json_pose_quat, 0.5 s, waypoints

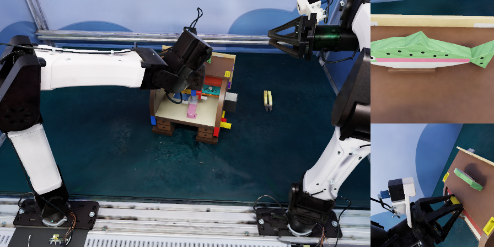R 325 -229 328, 32 93 -20, 40 -32 -86, 32. L 336 -24 209, 83 -17 -52, -20 -98 1, 40. Camera -296 -34 686, 67 3 -74, 4 -100 0
{"right": {"position": [0.325, -0.229, 0.328], "rotation": [0.577, -0.772, -0.070, -0.257], "gripper": 0.032}, "left": {"position": [0.336, -0.024, 0.209], "rotation": [0.052, 0.869, -0.085, 0.485], "gripper": 0.040}}

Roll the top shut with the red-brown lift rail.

{"right": {"position": [0.325, -0.229, 0.329], "rotation": [0.577, -0.773, -0.072, -0.255], "gripper": 0.033}, "left": {"position": [0.318, -0.019, 0.206], "rotation": [0.055, 0.854, -0.076, 0.511], "gripper": 0.038}}
